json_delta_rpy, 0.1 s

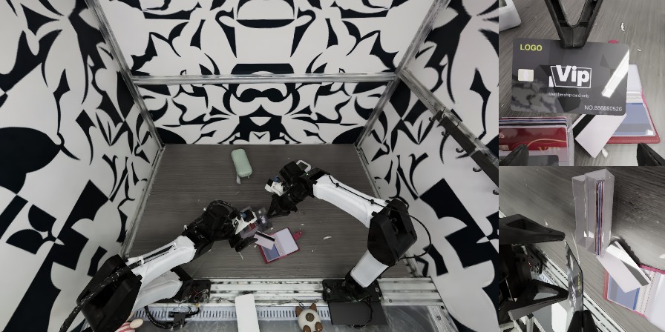R 230 -16 154, -20 60 -77, 27 -72 -64, 1. L 193 61 107, 30 -77 -56, -93 -37 2, 85. Camera -122 64 896, 62 0 -78, 0 -100 0

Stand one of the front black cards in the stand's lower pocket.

{"right": {"rotation": {"roll": 0.2, "pitch": -0.1, "yaw": 0.2}, "grip": 0.00}, "left": {"position": {"x": 0.4, "y": 0.1, "z": 0.1}, "grip": 0.94}}
